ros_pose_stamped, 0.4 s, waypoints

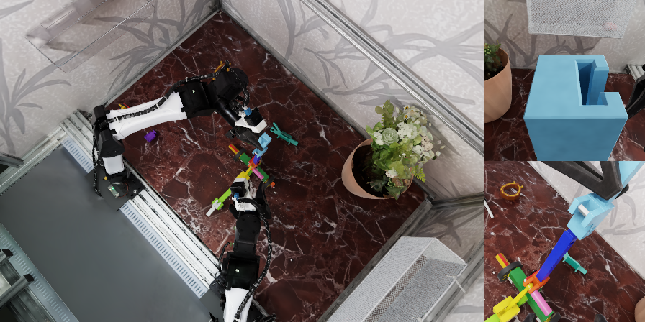R 289 -91 278, 74 53 -41, 67 -65 36, 36. L 379 -28 327, 0 -96 -28, -100 -2 6, 14. Camera 179 -152 1166, 15 15 -98, 71 -70 0
right_pose: {position: {x: 0.2888, y: -0.0907, z: 0.2780}, orientation: {x: -0.731, y: -0.414, z: -0.539, w: 0.058}}
right_gripper: {position: 0.0360}
left_pose: {position: {x: 0.3786, y: -0.0277, z: 0.3274}, orientation: {x: 0.584, y: -0.545, z: 0.412, w: 0.438}}
left_gripper: {position: 0.0139}

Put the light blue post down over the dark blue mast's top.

right_pose: {position: {x: 0.2889, y: -0.0906, z: 0.2781}, orientation: {x: -0.731, y: -0.414, z: -0.539, w: 0.059}}
right_gripper: {position: 0.0362}
left_pose: {position: {x: 0.3768, y: -0.0236, z: 0.3215}, orientation: {x: 0.583, y: -0.543, z: 0.414, w: 0.441}}
left_gripper: {position: 0.0000}
